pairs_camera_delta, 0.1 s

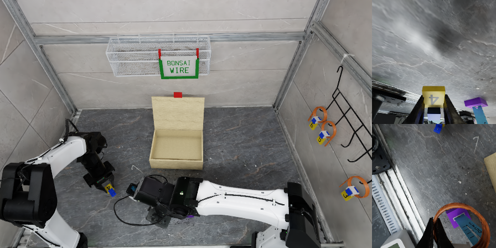R -95 276 692, -37 43 82, 37 -74 56, 7. L -305 249 844, 21 80 57, 72 -52 46, 27. Camera 885, -1 -65 -76

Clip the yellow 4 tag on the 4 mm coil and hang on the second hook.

R: position x=+0 y=+0 z=+0 grip=-7 | L: position x=+0 y=-5 z=-3 rotation rx=+1.3 ry=+0.0 rz=+0.0 grip=-27
